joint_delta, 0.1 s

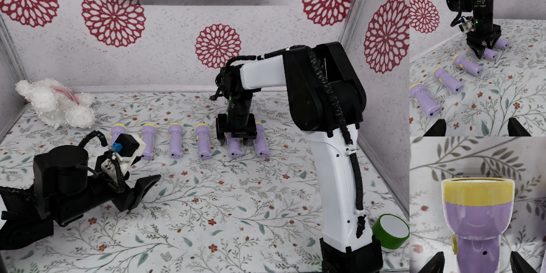R joints 19 126 94 -50 3 20, 429 -163 26, 18 -1 -98, -1 -100 1, 63. L joints -51 64 11 35 -7 11, 224 63 134, 70 -66 -28, -72 -66 -23, 64. Camera -190 -38 574, 76 -5 -65, -5 -100 1

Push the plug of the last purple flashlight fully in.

R503473530443500503501
